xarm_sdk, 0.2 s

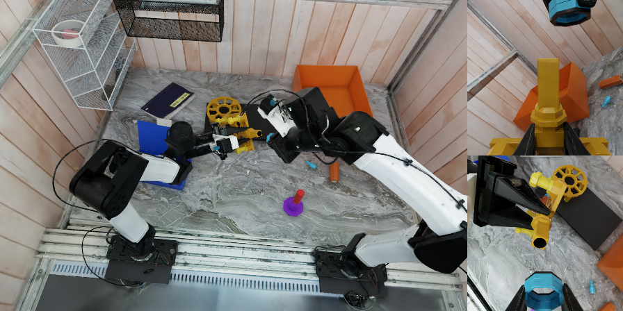R 235 -49 291, 47 43 -77, 75 -65 10, 31. L 296 25 225, 33 -94 8, -68 -29 -67, 22. Camera -186 33 894, 52 3 -85, 7 -100 1
right.set_servo_cartesian([235.2, -49.5, 291.3, 172.9, -39.0, 53.6])
right.set_gripper_position(294)
left.set_servo_cartesian([295.7, 25.0, 224.8, -83.2, -47.5, -165.8])
left.set_gripper_position(205)

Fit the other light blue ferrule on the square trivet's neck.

right.set_servo_cartesian([245.9, -30.3, 302.3, 170.4, -42.3, 56.8])
right.set_gripper_position(246)
left.set_servo_cartesian([295.8, 25.0, 225.0, -83.2, -47.5, -165.8])
left.set_gripper_position(0)
